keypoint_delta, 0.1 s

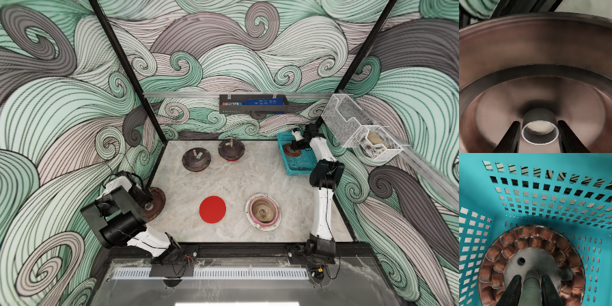R 456 723 672, -10 85 52, 99 1 17, 19. L -434 739 268, -1 100 0, 74 0 67, 41. Camera 795, 0 76 65, 100 0 0

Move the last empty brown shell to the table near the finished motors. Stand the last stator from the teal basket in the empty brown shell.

R500467498518491517480490511 L500500500469500473531500527
